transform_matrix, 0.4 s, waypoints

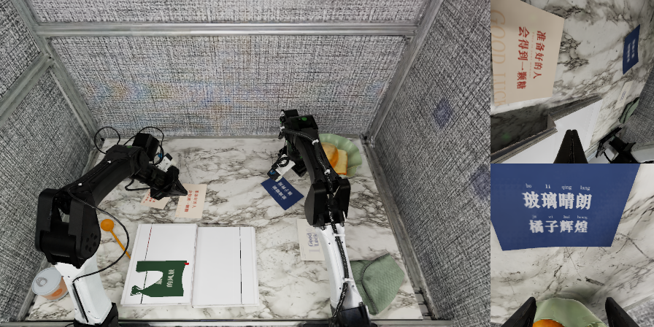R 524 -231 77, 15 -12 -98, 80 60 5, 67. L 390 147 124, 7 -60 -80, 16 -78 61, 0. Camera -124 -53 888, 64 0 -77, 0 -100 0
right matrix: -0.584 0.797 0.153 0.524 0.790 0.601 -0.117 -0.231 -0.186 0.053 -0.981 0.077; gripper: 0.067
left matrix: 0.984 0.161 0.072 0.390 0.172 -0.780 -0.602 0.147 -0.041 0.605 -0.795 0.124; gripper: 0.000

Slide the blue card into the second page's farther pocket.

right matrix: -0.600 0.794 0.098 0.517 0.782 0.608 -0.136 -0.234 -0.168 -0.005 -0.986 0.061; gripper: 0.068
left matrix: 0.984 0.149 0.096 0.400 0.176 -0.780 -0.600 0.145 -0.015 0.607 -0.794 0.126
